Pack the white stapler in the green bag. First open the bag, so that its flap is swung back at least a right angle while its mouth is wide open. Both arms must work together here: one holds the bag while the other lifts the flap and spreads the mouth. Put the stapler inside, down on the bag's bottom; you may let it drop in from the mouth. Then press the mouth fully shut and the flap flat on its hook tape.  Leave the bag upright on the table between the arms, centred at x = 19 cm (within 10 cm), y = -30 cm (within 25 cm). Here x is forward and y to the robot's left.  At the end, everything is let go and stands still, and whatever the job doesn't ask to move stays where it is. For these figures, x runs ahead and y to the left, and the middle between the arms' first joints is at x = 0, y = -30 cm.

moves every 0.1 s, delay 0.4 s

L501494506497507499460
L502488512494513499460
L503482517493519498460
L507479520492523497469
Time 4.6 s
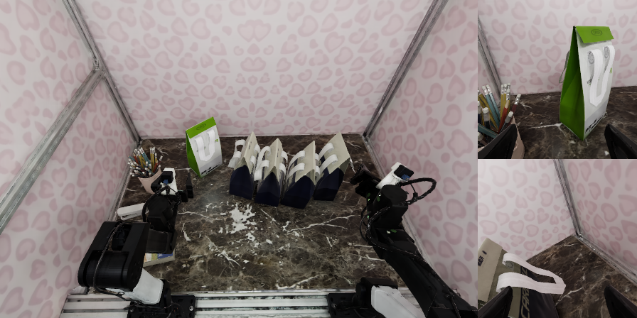C551 R606662368532516594587535465089 L440675380502500600600506498090

L512491518488526497479
L514499516486527497494
L514500514486528496500
L513502514486528496500
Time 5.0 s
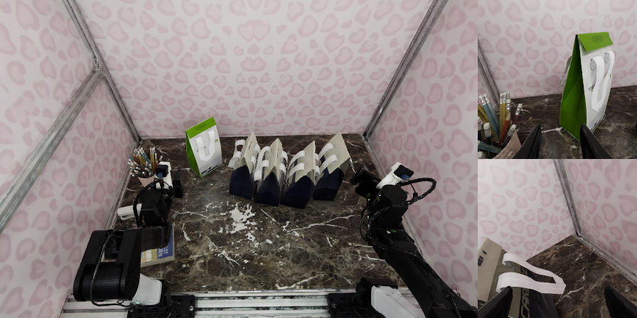C551 R606662368532516594587535465089 L438670384510502599599506490033

L512505514486527497500
L512505512486527497500
L511505505490521498500
L509503504491519498500
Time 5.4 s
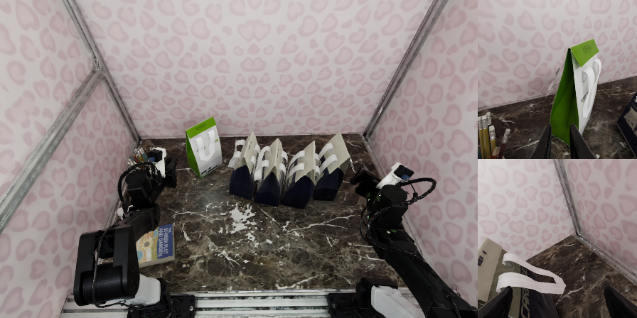C551 R606662368532516594587535465089 L439665390532510594595501468020

L508504503492518498500
L505500507493517498500
L504500503495513499500
L504501501495512499500
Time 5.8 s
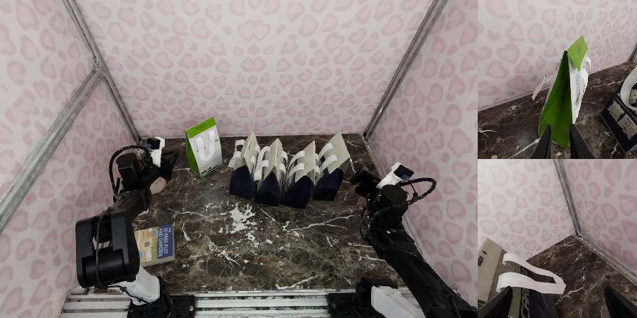C551 R606662368532516594587535465089 L440665395551519584586494449020

L504500501495513499500
L502499505494514498500
L502498505494514498500
L503500501495511498500
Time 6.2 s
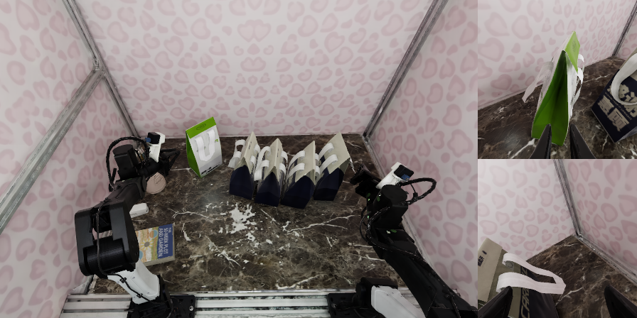C551 R606662368532516594587535465089 L441666398561523576579490439020

L504502496496508498500
L503502494498505498500
L501500497499504498500
L501499498500503499500
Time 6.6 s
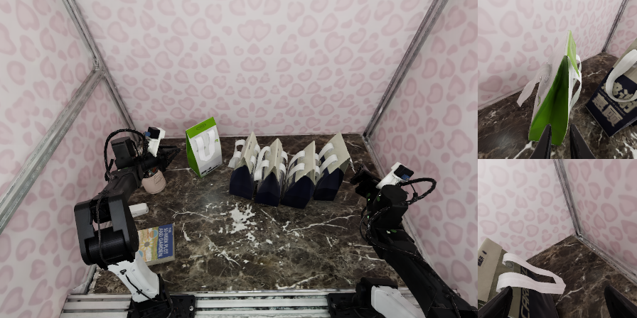C551 R606662368532516594587535465089 L441665401569526568572487432020

hold
L500498500
L499497501
L499498501
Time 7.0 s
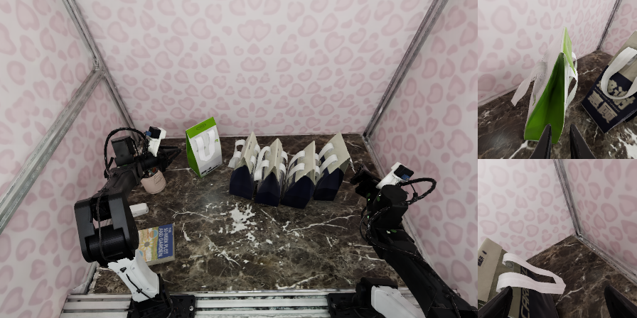C551 R606662368532516594587535465089 L442666400571527565570485430020

hold
hold
hold
L510501508
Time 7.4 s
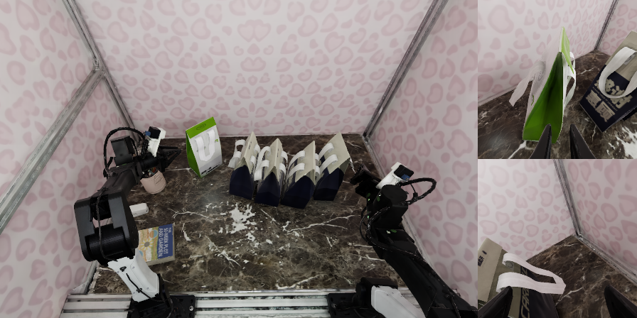C551 R606662368532516594587535465089 L442666400573526564568484429020

L518502515499499499500
L517502516
L519500518
L515497518
L511495516502497501500
L511496516502497501500
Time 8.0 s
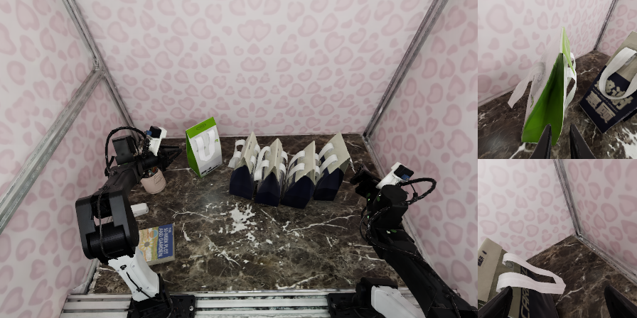C551 R606662368532516594587535465089 L444666401573526563567483428020

L510497515501497501500
L510497515
L507498511
L506497510
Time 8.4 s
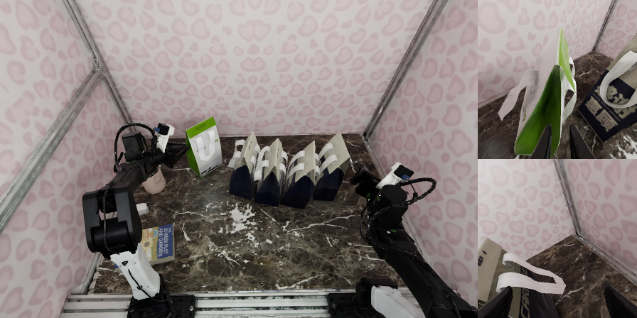C551 R606662368532516594587535465089 L449667405574526562567483428020

L506498510
L509497511
L510498511
L509497510
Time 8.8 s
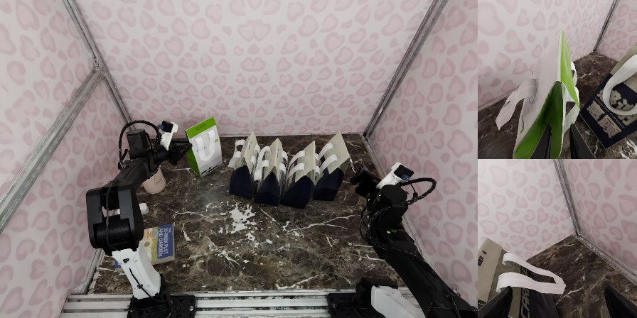C551 R606662368532516594587535465089 L451667407574527562567483428020

L505497509
L503497507
L502497506502498500495
L502497505502498500495
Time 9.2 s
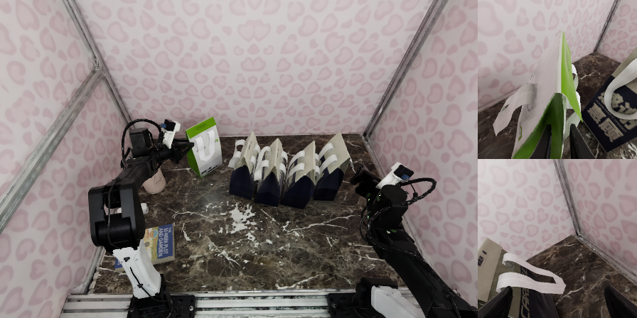C551 R606662368532516594587535465089 L453667409574527562567482428020

L502498505501498501492
L503498505501498501493
L503499504501498500494
L502499503501499500495
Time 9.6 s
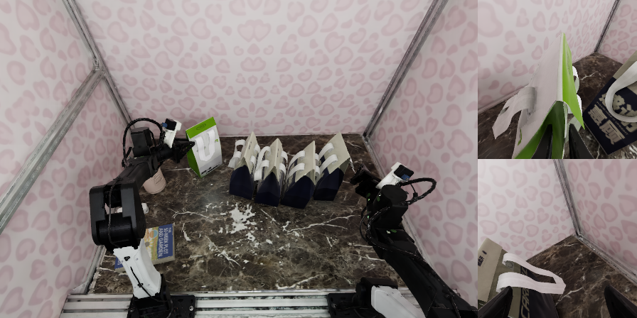C551 R606662368532516594587535465089 L453667410574527562567483428017

L500500502500499500495
L499500500500500500495
L499500500500500500495
L499500500500500500506
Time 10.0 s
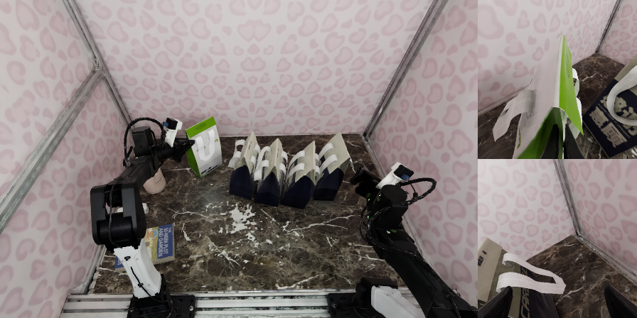C551 R606662368532516594587535465089 L454666411573526563568483429007

hold
hold
hold
R486500500499492499460 L498489491
R471501500499485497460 L497478483500501500500
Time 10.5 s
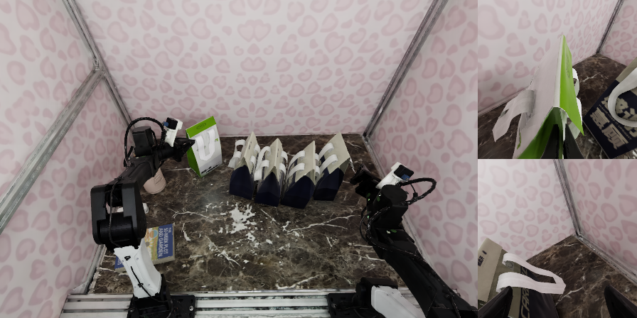C551 R606662368532516594587535465089 L454666411572526564568483429007

R465500499499481496460 L496478468500503500500
R462501497499480495460 L494479455501505500500
R465503496498481495460 L493485446501506500500
R475504497498487496478 L496493458500506500500
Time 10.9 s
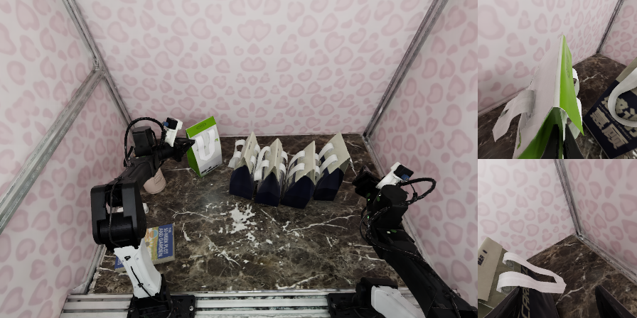C551 R605662368530516594588535467061 L454666411572527564568483429007

R475504496498487496500 L499498457500507500500
R473505495498486496500 L499499454500508499500
R469504493499483496500 L497500445500508499500
R477503494499487497500 L499495457501507499500
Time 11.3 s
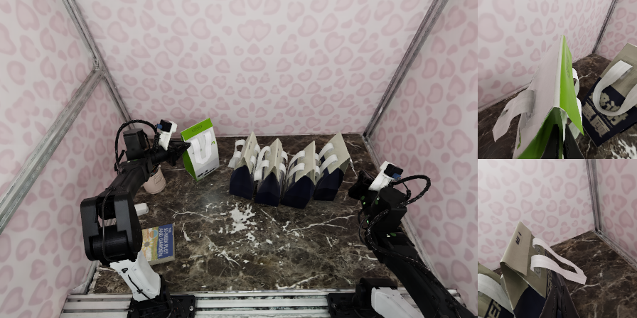C551 R595661367513515598593532483001 L451661401573527563568484428007

R476504493500487496500 L500494456502508499500
R473504491500485496500 L501496452501508499500
R468503490500483496500 L499499443499508498500
R477502492500487496500 L501498455499507498500
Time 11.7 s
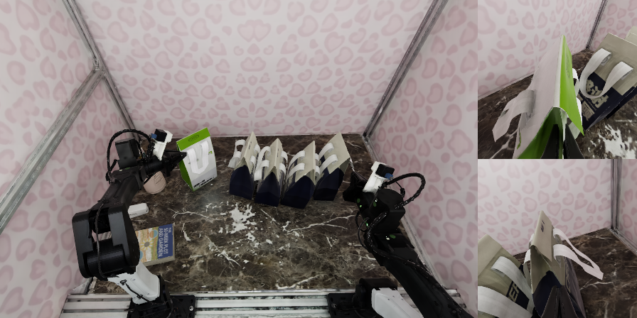C551 R588661366500516599596529495000 L449662390575528560566483426007

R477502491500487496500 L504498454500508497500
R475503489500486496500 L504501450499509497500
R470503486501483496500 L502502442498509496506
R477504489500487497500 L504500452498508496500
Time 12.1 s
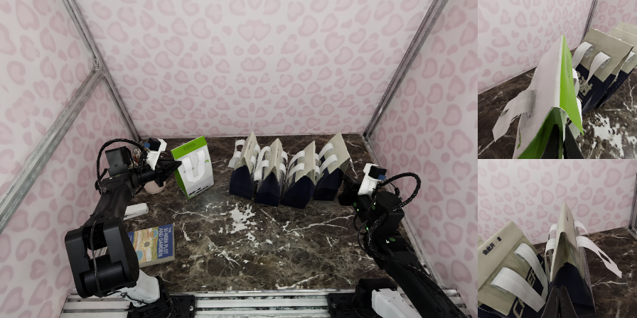C551 R581662364487516598596527508000 L447660380576528558563485424006

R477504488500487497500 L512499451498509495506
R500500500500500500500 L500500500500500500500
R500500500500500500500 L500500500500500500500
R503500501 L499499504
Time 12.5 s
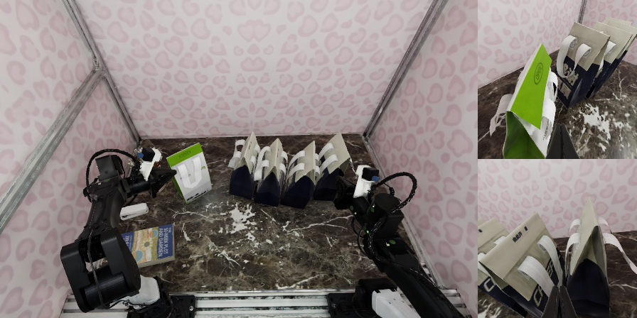C551 R574661362475515596595524521000 L444661369578529555560487421001

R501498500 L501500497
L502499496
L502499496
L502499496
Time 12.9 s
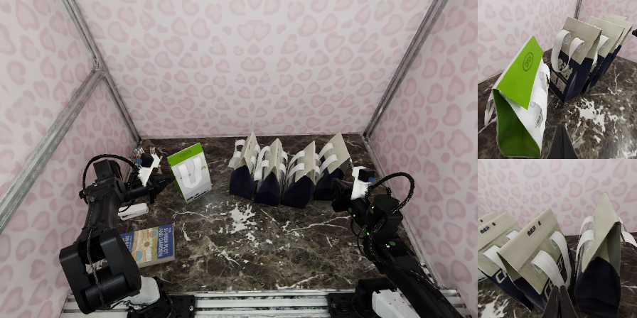C551 R572661360470516594594523526000 L444662366579530554559488420000

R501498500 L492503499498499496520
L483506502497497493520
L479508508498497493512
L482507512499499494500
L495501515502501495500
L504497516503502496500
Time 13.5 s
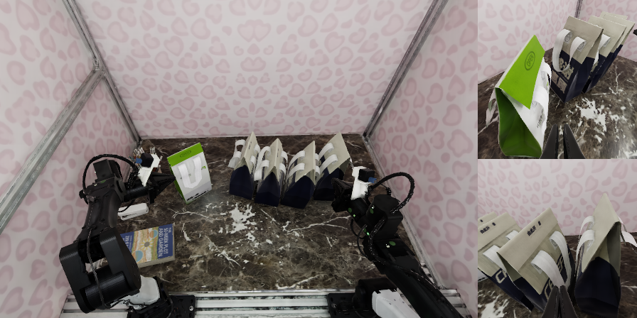C551 R572661360470516594594523526000 L444662366579530554559488420008

L511495512503501497500
L515495510501501496500
L515498507500501496500
L511499503499500497500
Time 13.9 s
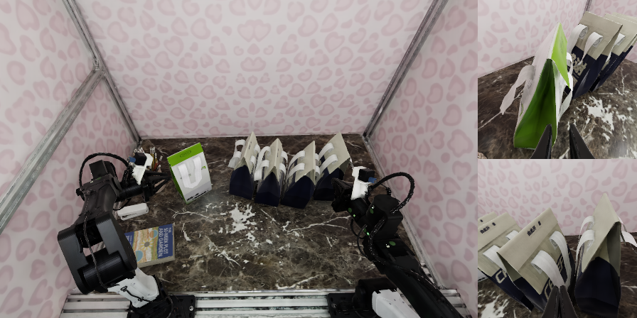C551 R572661360470516594594523526000 L437667371578529556562483423019

L509499502
L509500501
L510501501
L511501501
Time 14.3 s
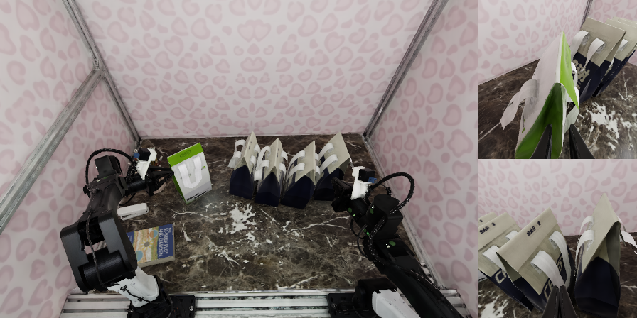C551 R572661360470516594594523526000 L440666376578527556561483422019

L510500501
L508500499
L505499497
L503500496500500500493
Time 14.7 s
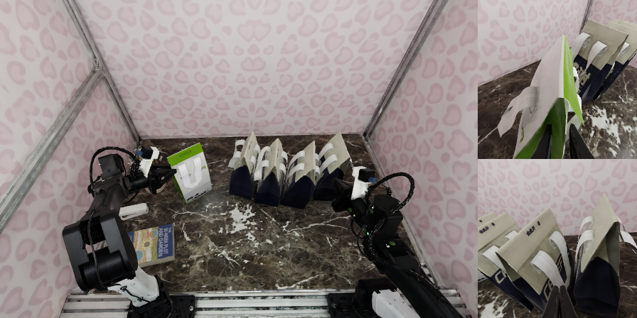C551 R572661360470516594594523526000 L442666378579526556561482423019

L503499495500500500493
L504500495500501500489
L504499495500501500491
L504499495500501500494
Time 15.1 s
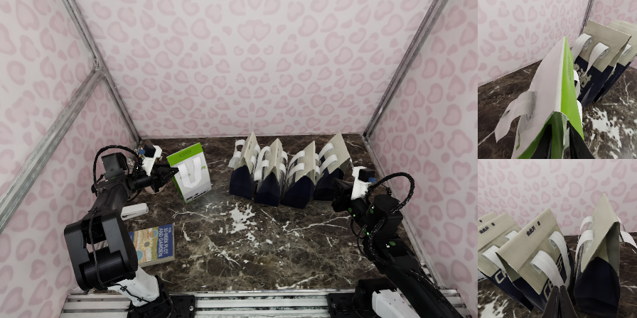C551 R572661360470516594594523526000 L443666379579526556561482423018

L503500495500500499495
L502500497500500499495
hold
hold
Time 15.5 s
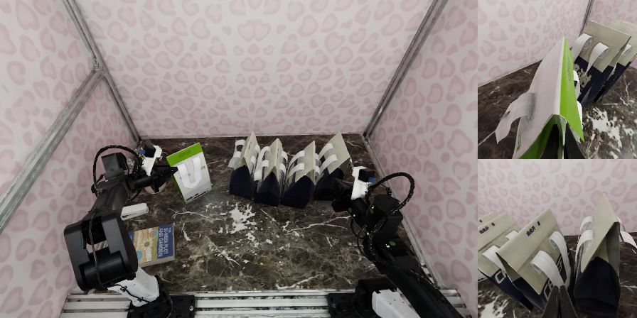C551 R572661360470516594594523526000 L443666379579526556561482423008

hold
hold
R487501493501492499500 L500490498
R474501485501485497500 L500480495500502500493
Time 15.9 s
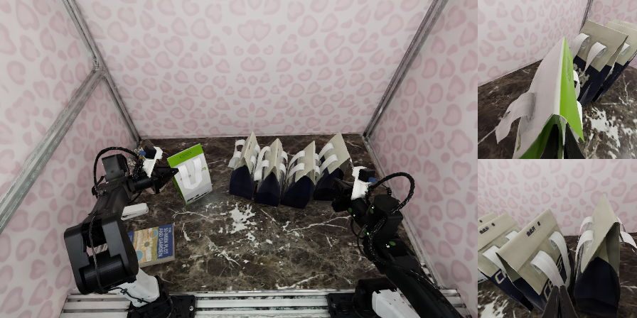C551 R572661360470515594594523526000 L444666377579526556561483423008

R465503479502479496500 L499479480500505500493
R461505475501477495500 L499480466501508500493
R466510478499479495500 L500486460502509500493
R468512476499479495500 L501490454502510499493
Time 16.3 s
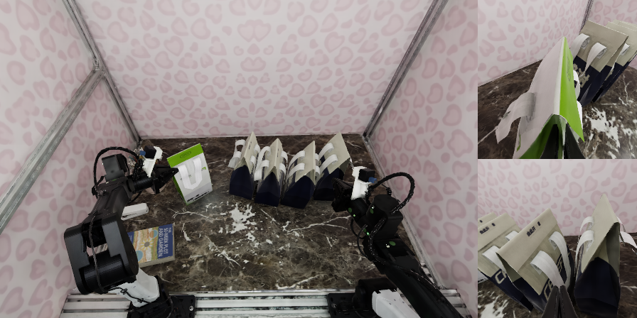C551 R571661360469515594593523527000 L444666377579526556561482423008

R468513474499478495500 L503491451502511498493
R470513474499480495500 L504491455503511497493
R470513472499479495500 L511492455502511496493
R470512470500478495500 L518493453501512495493
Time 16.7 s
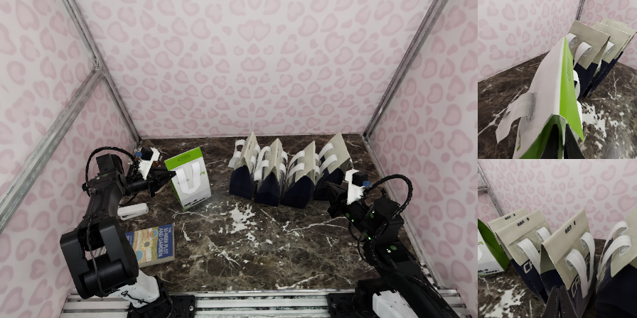C551 R562659355453511587587519545000 L444662370581528551557482420008

R473514472500480496500 L518490458501510495493
R473513470500479496500 L523491460500509495493
R474513467500478496500 L529492462499509496493
R477510469501480496500 L529492466499508496493
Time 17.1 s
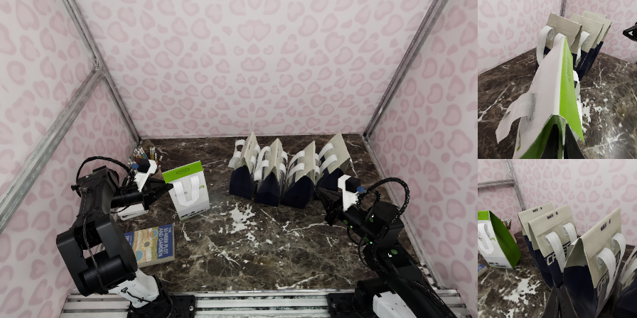C551 R555658348439510578579514560000 L445662357586529543548484414008

R477511466501479496500 L534491469499508497493
R477512464501478496500 L536493472497507497493
R479513466500480497500 L533494477497506497493
R481513465500479497500 L533494482497505496493
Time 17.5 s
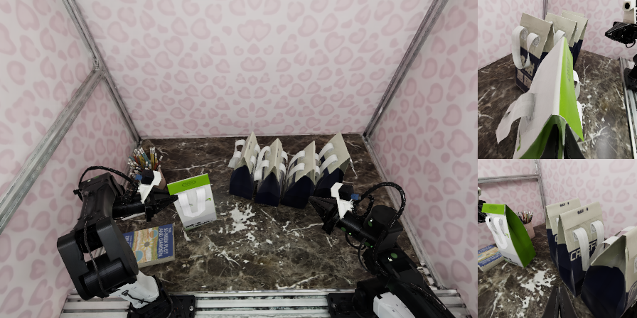C551 R548659341426510567567510573000 L451661347590527535539486409008

R482512463501478497500 L534495485496504496493
R484511465501480497500 L531496487495503495493
R485511462501479498500 L532493489496503495493
R486512460501478498500 L532493491496503495493
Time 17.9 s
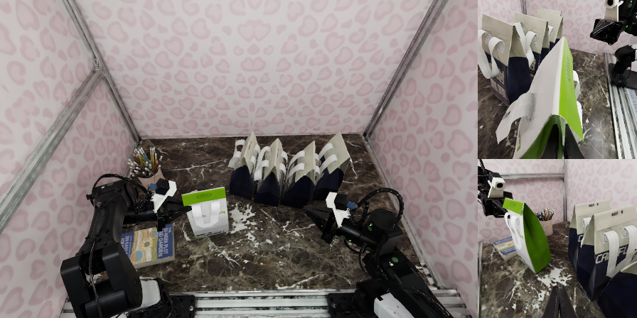C551 R543659333416509553553505584000 L463660337593528525529488405008

R488512463501480498500 L531494492496504495493
R491511473499485498500 L531494492497503496493
R494510482498490498500 L532495494497503498493
R497510489497494498500 L530496495498502499493
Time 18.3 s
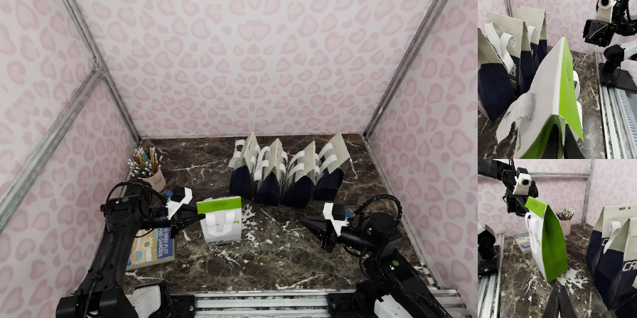C551 R539660324408508538538500593000 L475660330594528518522487403008

R498510491497495498500 L528496499499501499493
R498510492497496498500 L525498502500499500493
R498509493497496498500 L523499501501499500493
R498508494497497498500 L519498502502498500493
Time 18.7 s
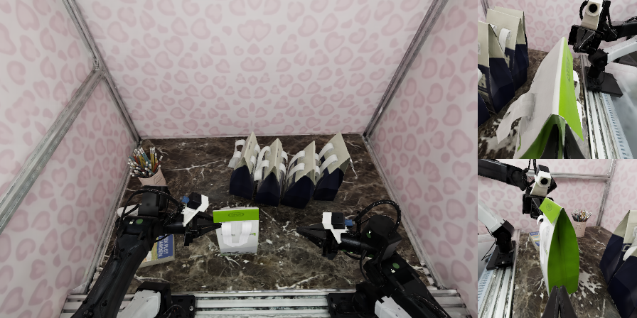C551 R537660318404507527527498596000 L486660323596525507512483402008

R499506496498498499500 L512497506503497499493
R499504498 L507502508503497499493
L504505509503497499493
L503508507503497500493
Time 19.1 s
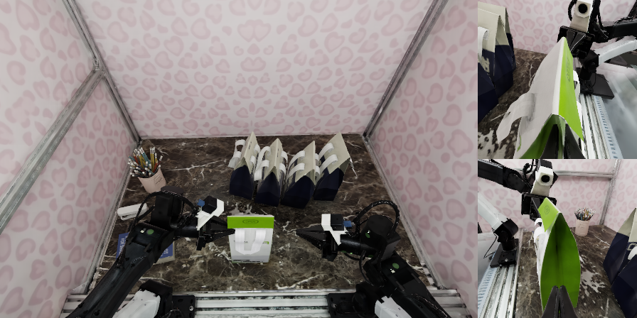C551 R536661317403508524524498597000 L495660319597525501506480402007

L502505507503498500493
L502504507503498500493
L501505507504498500493
L501508506503498500493
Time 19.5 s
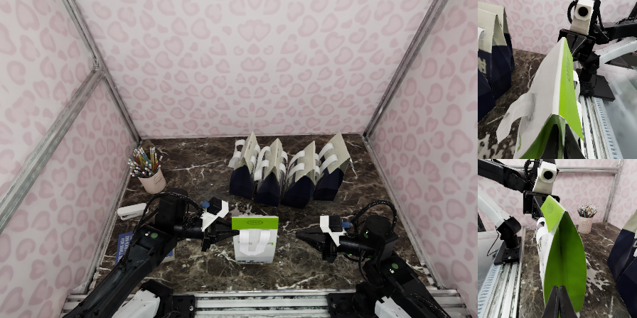C551 R536663316403510523523500597000 L497661319597525502507480402007

L501509505503498500493
L501505506503499500493
L501501506504499500493
L501501506503499500493
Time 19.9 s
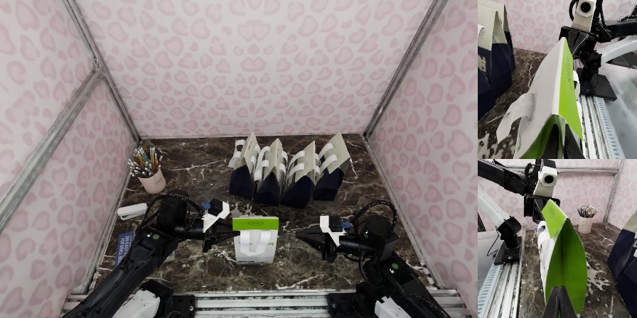C551 R536663316403510523523500597000 L498663319597525502508480402007

L500501506503499500493
L500501505503499500493
L500501505503499500493
L500501504503499500493
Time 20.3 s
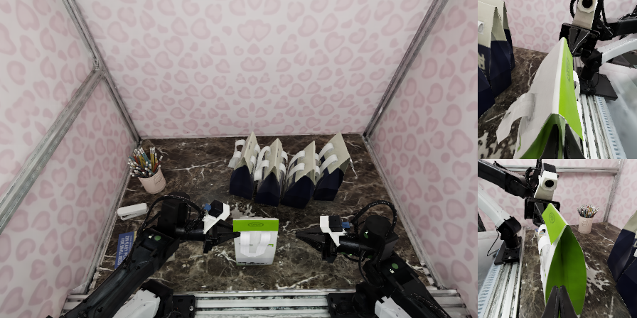C551 R536663316403510523523500597000 L498665319597525502508480402007

L500501504
L500501503
hold
hold
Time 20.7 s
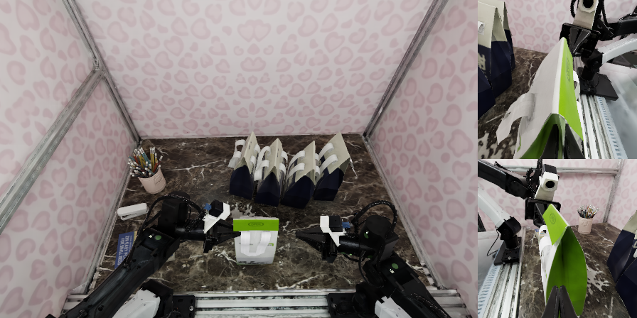C551 R536663316403509523523500597000 L498665319597525503508480402007

hold
hold
hold
hold
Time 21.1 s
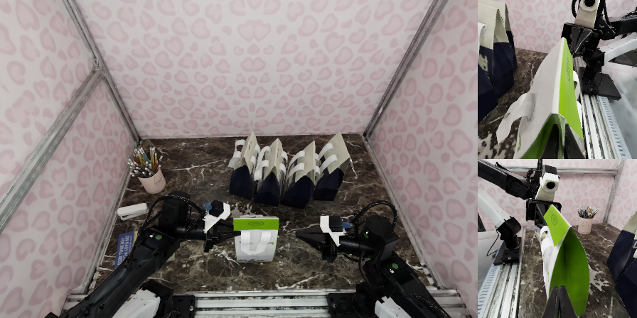C551 R536663316403509523523499597000 L498665320597525504508483402007

R486500499
R472501499
R462501502
R463500512499507500500
R476492520500510501500
R487481524502510503500
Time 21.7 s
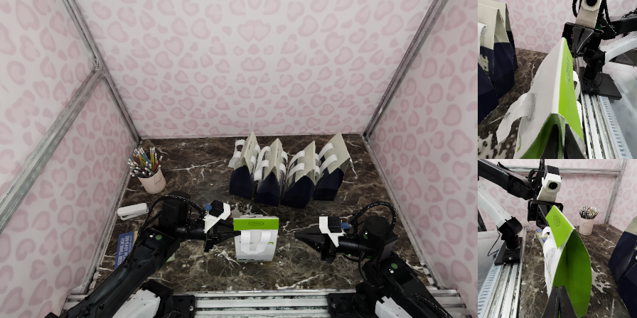C551 R535662315403509522522499598000 L498665320597525504508483402007

R496470521504509505500
R498467514504506506500
R500472506503504504500
R501477501501502503500
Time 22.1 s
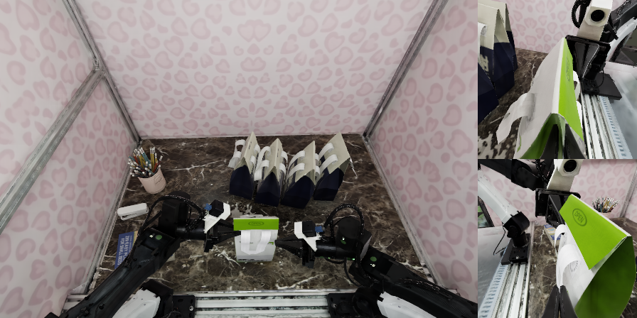C551 R522667313403515516517503599000 L498665320597525504508483402007

R500476502500502500500
R498471504500502499500
R494466508499503494500
R492465511499504490500 L499502498
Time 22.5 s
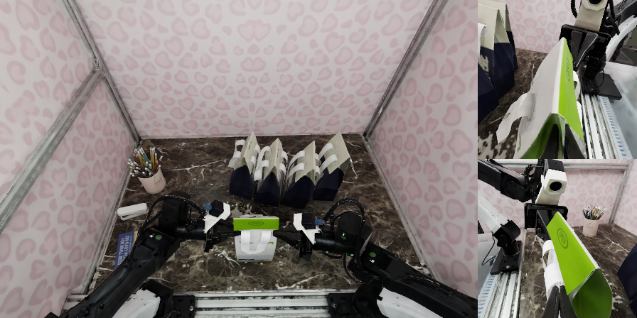C551 R521662317403512522522500598000 L498665320597524504508483402007

R489476510496506483500 L499501498
R489492508493508476500
R488503507492513476500
R490508509492519478500
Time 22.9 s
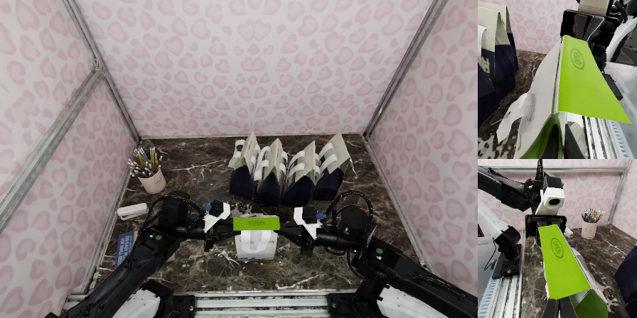C551 R520652317404514523523500597000 L498665321597524504508484402007

R490512511492524481500
R490507515493529485500
R490502519495531489500
R493500521496530493500
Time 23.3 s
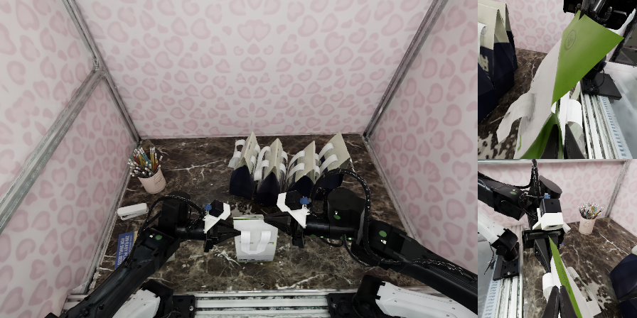C551 R512644318408531526527500596000 L498665320597525504508483402007

R497499522497527495500
R499497520498524497500
R499495517499519499500
R499495514499516500500
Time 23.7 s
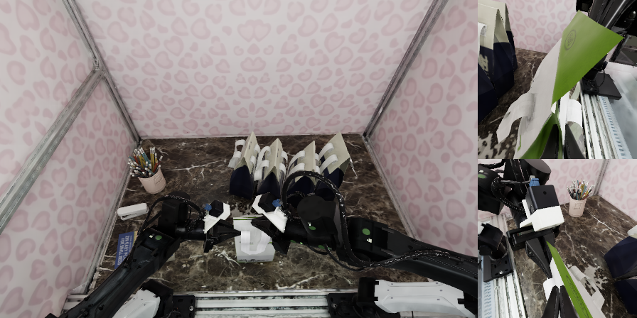C551 R505647318421547540545500589000 L498665320597525504508483402007

R499495513499515500500
R497494511499514500500
R496494510499513500500
R499495508500510500500
